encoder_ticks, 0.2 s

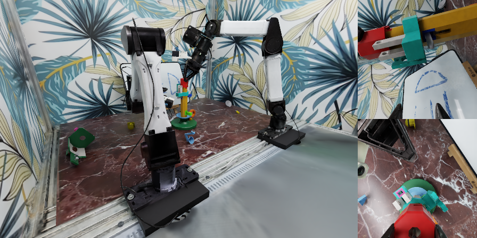R joints 37 103 107 -65 -9 -21, 334 -18 249, 25 41 -87, 86 -51 1, 38. L joints -11 109 43 69 63 102, 375 78 185, 27 -96 1, 22 5 -97, 33. Camera -301 462 349, 77 -53 -36, -57 -82 0
2471,3223,3266,1305,1946,1813,38,1928,3288,2534,2828,2764,3203,33

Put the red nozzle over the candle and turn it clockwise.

2471,3222,3243,1311,1945,1812,34,1928,3288,2534,2828,2764,3203,33
